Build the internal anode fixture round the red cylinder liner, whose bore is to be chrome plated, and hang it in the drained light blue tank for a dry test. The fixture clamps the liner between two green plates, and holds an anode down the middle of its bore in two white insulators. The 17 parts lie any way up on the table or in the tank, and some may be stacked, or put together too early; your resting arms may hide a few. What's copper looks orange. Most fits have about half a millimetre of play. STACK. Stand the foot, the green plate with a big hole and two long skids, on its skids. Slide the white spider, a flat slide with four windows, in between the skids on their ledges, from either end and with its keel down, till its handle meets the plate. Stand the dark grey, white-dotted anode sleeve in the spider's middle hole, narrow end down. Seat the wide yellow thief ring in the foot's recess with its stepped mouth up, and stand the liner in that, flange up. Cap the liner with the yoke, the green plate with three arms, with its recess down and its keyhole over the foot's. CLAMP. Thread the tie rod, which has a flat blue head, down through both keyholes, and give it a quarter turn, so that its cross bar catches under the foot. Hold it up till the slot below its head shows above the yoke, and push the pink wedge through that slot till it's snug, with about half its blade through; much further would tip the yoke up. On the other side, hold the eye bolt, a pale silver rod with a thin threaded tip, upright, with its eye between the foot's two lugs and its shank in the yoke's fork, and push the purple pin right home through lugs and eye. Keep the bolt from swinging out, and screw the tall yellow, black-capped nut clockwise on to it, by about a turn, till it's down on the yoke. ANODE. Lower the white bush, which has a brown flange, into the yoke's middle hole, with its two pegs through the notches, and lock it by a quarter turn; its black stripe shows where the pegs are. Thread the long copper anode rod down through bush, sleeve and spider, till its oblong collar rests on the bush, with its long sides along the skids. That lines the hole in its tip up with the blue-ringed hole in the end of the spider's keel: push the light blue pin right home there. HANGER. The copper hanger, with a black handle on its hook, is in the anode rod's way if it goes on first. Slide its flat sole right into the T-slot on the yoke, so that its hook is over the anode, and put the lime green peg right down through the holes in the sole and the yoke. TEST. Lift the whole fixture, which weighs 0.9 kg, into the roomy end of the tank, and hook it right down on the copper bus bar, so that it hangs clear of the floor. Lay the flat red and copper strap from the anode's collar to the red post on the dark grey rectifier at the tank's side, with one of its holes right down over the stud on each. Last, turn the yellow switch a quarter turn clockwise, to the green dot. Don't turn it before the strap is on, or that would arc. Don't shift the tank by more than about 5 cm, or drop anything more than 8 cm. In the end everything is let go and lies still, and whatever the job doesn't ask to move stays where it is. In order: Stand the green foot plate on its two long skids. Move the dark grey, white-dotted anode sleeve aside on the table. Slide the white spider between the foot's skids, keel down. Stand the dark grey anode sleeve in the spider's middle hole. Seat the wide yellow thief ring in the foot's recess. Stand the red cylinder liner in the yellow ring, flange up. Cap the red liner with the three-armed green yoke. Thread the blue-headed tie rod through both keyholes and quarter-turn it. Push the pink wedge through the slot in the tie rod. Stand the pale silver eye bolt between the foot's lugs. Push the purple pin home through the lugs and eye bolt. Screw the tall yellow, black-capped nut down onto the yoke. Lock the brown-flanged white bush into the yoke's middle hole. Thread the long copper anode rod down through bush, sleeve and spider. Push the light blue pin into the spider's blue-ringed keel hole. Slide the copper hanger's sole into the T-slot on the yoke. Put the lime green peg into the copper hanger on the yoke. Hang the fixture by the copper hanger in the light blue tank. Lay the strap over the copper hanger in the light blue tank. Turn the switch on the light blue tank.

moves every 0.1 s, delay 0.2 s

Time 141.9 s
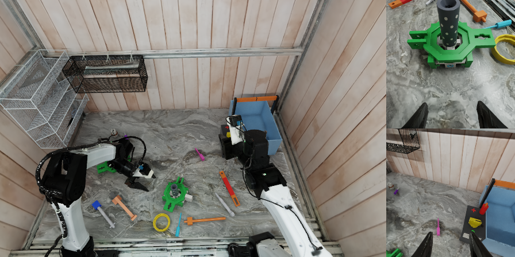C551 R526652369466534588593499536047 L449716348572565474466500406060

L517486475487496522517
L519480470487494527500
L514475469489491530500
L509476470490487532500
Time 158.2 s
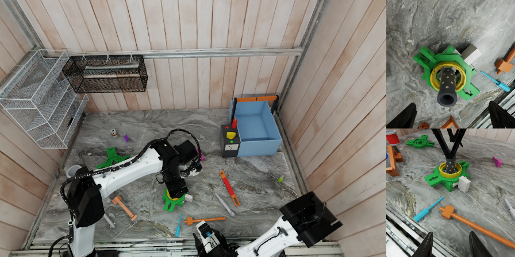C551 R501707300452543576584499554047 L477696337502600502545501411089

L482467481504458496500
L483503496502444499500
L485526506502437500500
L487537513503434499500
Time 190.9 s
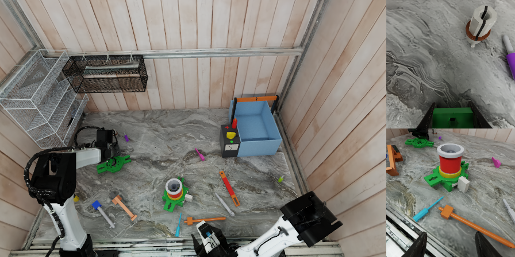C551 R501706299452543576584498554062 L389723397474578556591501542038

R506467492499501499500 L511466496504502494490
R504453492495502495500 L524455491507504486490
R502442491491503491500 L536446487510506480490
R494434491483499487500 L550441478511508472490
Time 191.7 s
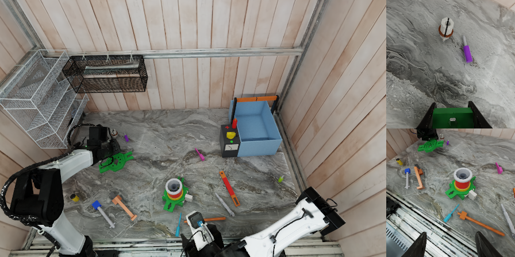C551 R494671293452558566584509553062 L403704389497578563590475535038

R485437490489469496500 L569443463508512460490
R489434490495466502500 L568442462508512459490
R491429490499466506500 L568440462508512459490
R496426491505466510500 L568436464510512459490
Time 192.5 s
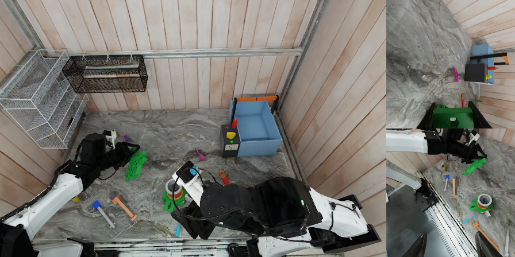C551 R491623295426559532552521583062 L441676368555551566556419516038

R494508507525453490500 L556423467514510459490
R488537509518453487500 L547427471514509462490
R486546511510453490500 L537430475513506465490
R493537515506458502500 L527435479513504469490
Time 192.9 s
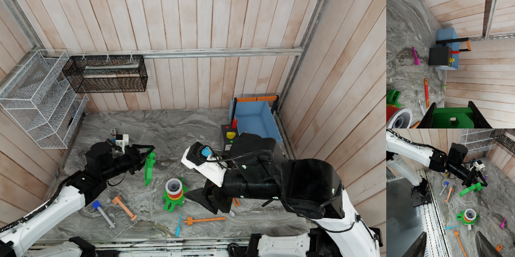C551 R496616304422557524529499596062 L461662357574526562527404507038

R500522516504461513500 L521439482512503472490
R509506521508469527500 L516447484511502476490
R514494527511474537500 L514454485510502478490
R510495526512482539500 L512458485510502480490
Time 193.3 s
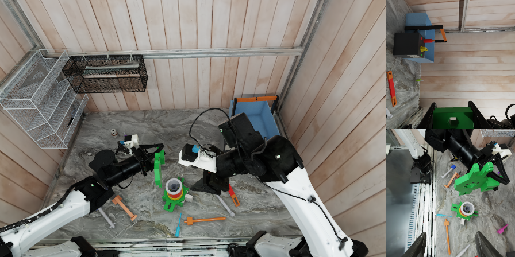C551 R498633317424565504503497600062 L472650352581504559504400501038

R502496524512486538500 L511460485510502480490
R492498512511489530500 L510459485510503481490
R487496507510492523500 L510459484509503481490
R484495502508494517500 L504464487509502484490
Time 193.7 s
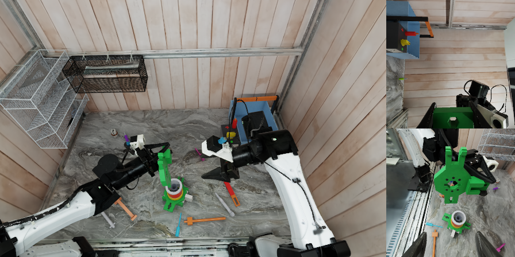C551 R503640328410544498495493600062 L478644349582492557492400499038

R484495498506496513500 L499466489509501486490
R483496495503496511500 L494468492509500488490
R484497495500496510500 L493471492508501490490
R485498496499497509500 L493474493507501491490
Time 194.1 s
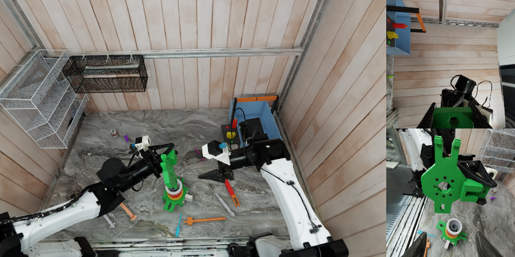C551 R500644330406535498493487599062 L482641347582486556485401497038

R486498496499497508500 L494475492507501491490
R487498495499498507500 L495477491507502492490
R488497495500498507500 L495480493506501494490
R488499495499498506500 L496485494505501495490
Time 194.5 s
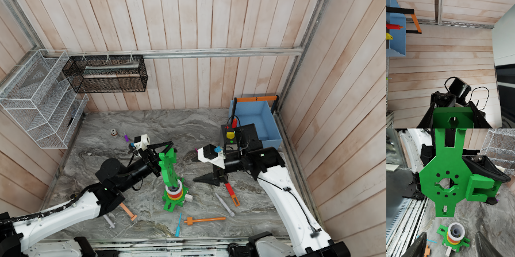C551 R496647329405532497493489599062 L481639347581482556481402496038

R488500495499498506500 L497490494504501497490
R488501495499499505500 L499495496
R489501494500499505500
R489499494500499506500
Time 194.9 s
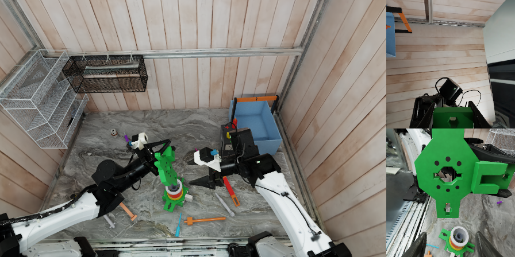C551 R493650327405530496493491599062 L480634346580475555476403491038

R489498494500499506500 L501502500
R492496496501499506500 L500502501
R495493498501499505500 L500502501
R497491499502498505500 L501502501
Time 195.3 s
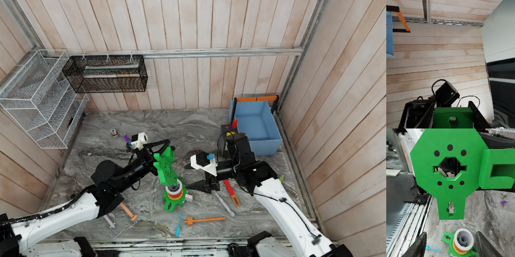C551 R490653326404529496494494600062 L480634345580474554475404490038

R497491498502498504500 L501502500
R498492497502497504500 L501502501
R498493496502497504500 L500502501
R498494496502497503500 L500502501
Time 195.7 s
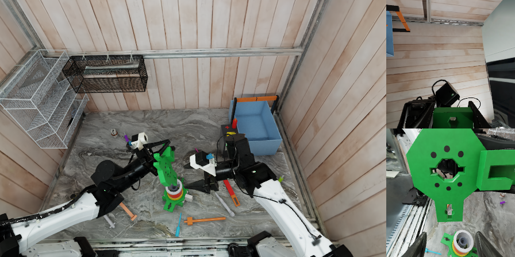C551 R490653326404528497495494600062 L480634345580474554475404490038

R498495495501497503500 L500502501
R499496495500497502500 L500502501
R500498496
R500499498
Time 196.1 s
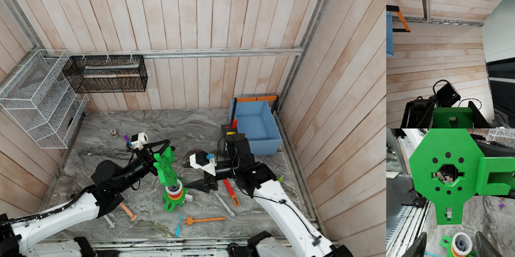C551 R489651326403526497495492599062 L480634345580474554476404490038

hold
hold
hold
hold
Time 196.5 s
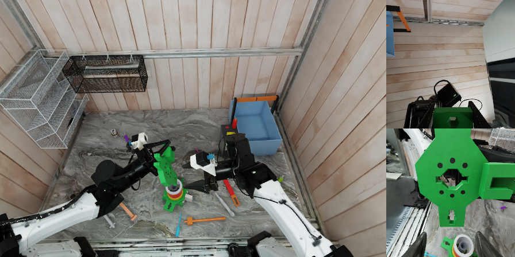C551 R489651325403524495493492599062 L480634345580475554476403490038

hold
R492502501
R484504501501500501500
R478505502
R477508507
R480506511500504500500
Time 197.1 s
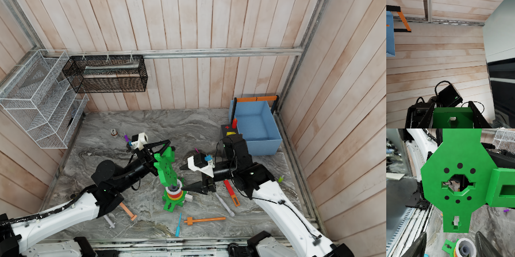C551 R486651323403523492489491599062 L480634345580475554476403490038

R483504512501505500500
R487503509501504500500
R490503506 L503498496
R492503505 L505498495499503499490
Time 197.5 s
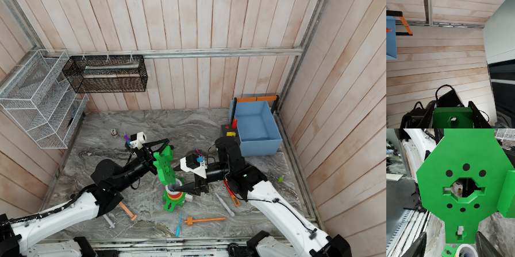C551 R482652324403524493491492599063 L479635347579475556477403490038

R493503504 L505498494499503499490
R493503504 L505498494499503499490
R494502504 L505498494499503498490
R494503504 L506498494499503498490
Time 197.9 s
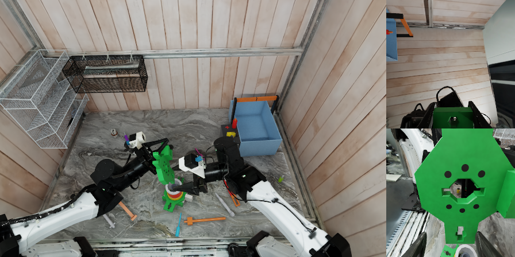C551 R481652324403524494492492599063 L479635347579476557478403489038

R494502504 L506498494499504498490
R492504505 L506498494499504499490
R489504507 L506498494499504499490
R489504508503501500500 L506498494499504499490
R490504507 L506497493500504498490
R491502505 L508495491500505497490
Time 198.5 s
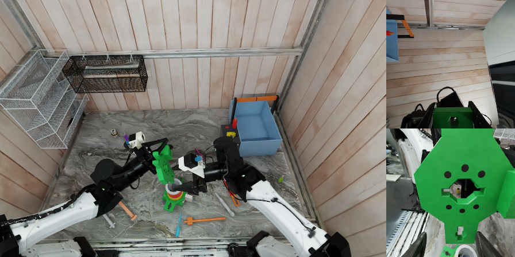C551 R481653325403524494492492599063 L478635348578477558479403489038

R491501504 L508494490500506497490
R491501503 L508494489500506497490
R492501503 L509495489500506497490
R492501503 L509495489500506497490
